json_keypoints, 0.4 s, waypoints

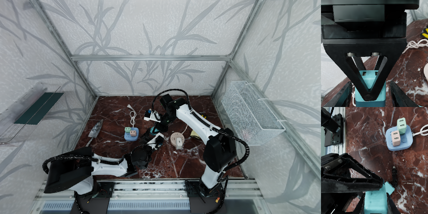R 270 -25 196, -17 61 -77, 95 -10 -29, 26. L 261 -20 188, 96 -27 -5, -25 -78 -58, 58. Camera -48 -58 797, 64 0 -77, 0 -100 0
{"right": {"points": [291.2, -98.4, 288.4, 248.4, -22.9, 202.4, 292.3, -27.4, 189.0]}, "left": {"points": [146.0, 12.9, 194.0, 251.7, -50.1, 165.8, 271.0, 10.6, 211.2]}}

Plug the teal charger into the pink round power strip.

{"right": {"points": [302.4, -120.0, 279.8, 274.0, -63.3, 177.4, 293.5, -64.9, 173.1]}, "left": {"points": [129.8, 27.2, 212.0, 235.2, -36.1, 182.8, 255.0, 25.0, 229.4]}}
